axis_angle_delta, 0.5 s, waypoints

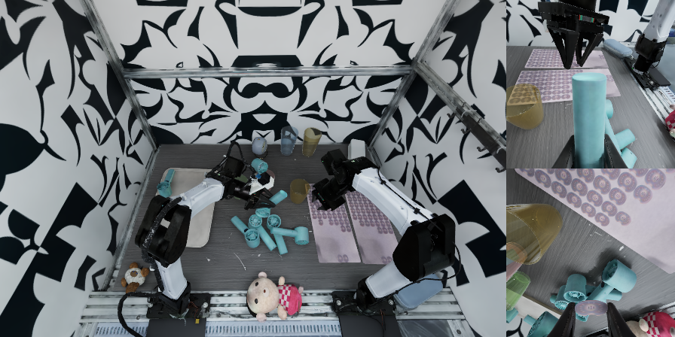R 296 -177 154, 10 24 -97, -83 -52 -21, 27. L 295 -9 176, -19 -92 -35, -98 17 10, 22. Camera -119 66 887, 62 -1 -78, -1 -100 0

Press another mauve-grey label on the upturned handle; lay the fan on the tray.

right position: -0.8 7.4 9.5; rotation: 0.31 -0.26 0.92 36.2; gripper: 2.1
left position: 0.0 0.0 0.0; gripper: 1.1
